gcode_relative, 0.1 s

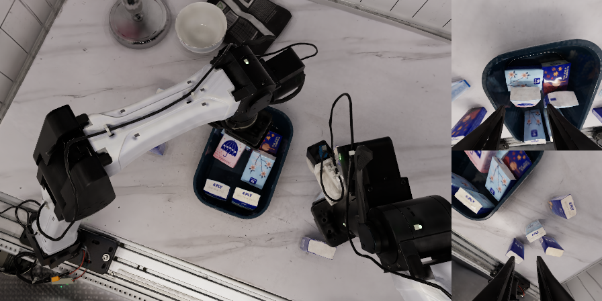R 234 -163 159, 11 7 -99, 70 -71 3, 32. L 331 39 86, -2 -1 -100, -18 -98 2, 64. Camera 145 0 751, 20 7 -98, 34 -94 0

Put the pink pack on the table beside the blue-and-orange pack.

T1 G91 G1 X0.0 Y0.0 Z0.0 A0.0 B0.0 C0.0 S32.7
T2 G91 G1 X-0.8 Y-0.3 Z0.3 A0.0 B0.0 C0.0 S65.6
